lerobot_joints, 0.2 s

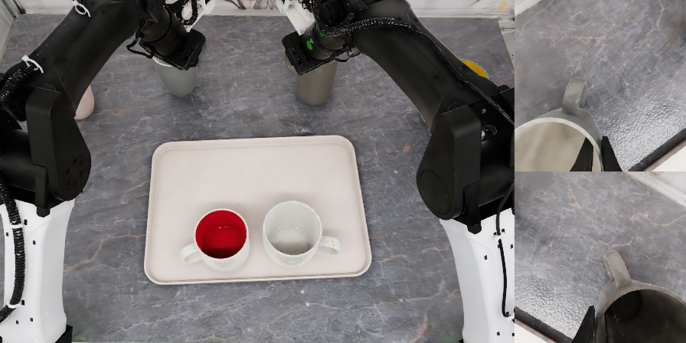R joints 23 138 129 -52 -5 -8, 531 -57 108, 40 27 -88, 54 -84 -1, 10. L joints -14 137 128 -59 10 15, 532 145 100, 31 -23 -92, -53 -85 3, 9. Camera 0 2 714, 44 2 -90, 2 -100 -1
{"right_j1.pos": 22.9, "right_j2.pos": 138.1, "right_j3.pos": 129.1, "right_j4.pos": -52.2, "right_j5.pos": -5.0, "right_j6.pos": -7.9, "right_grip.pos": 11, "left_j1.pos": -13.8, "left_j2.pos": 137.0, "left_j3.pos": 128.0, "left_j4.pos": -59.3, "left_j5.pos": 9.8, "left_j6.pos": 14.7, "left_grip.pos": 10}

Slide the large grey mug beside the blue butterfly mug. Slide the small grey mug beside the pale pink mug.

{"right_j1.pos": 22.7, "right_j2.pos": 136.2, "right_j3.pos": 130.2, "right_j4.pos": -51.5, "right_j5.pos": -5.0, "right_j6.pos": -8.0, "right_grip.pos": 0, "left_j1.pos": -13.6, "left_j2.pos": 134.9, "left_j3.pos": 128.2, "left_j4.pos": -58.4, "left_j5.pos": 9.6, "left_j6.pos": 15.1, "left_grip.pos": 0}
